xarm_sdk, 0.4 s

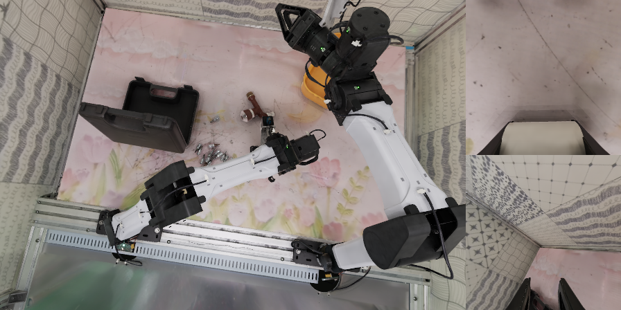R 530 -54 319, 71 69 -12, 42 -56 -72, 27. L 280 -82 17, 25 7 -97, 22 -98 -2, 60. Camera 140 3 738, 17 2 -99, 14 -99 0
right.set_servo_cartesian([530.3, -53.9, 319.1, -99.7, -43.4, -39.1])
right.set_gripper_position(257)
left.set_servo_cartesian([280.1, -81.6, 16.5, -178.8, -14.9, 12.2])
left.set_gripper_position(569)

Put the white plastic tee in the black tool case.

right.set_servo_cartesian([530.3, -53.9, 319.2, -99.7, -43.4, -39.1])
right.set_gripper_position(254)
left.set_servo_cartesian([280.5, -82.2, 18.1, -179.0, -15.0, 12.3])
left.set_gripper_position(179)
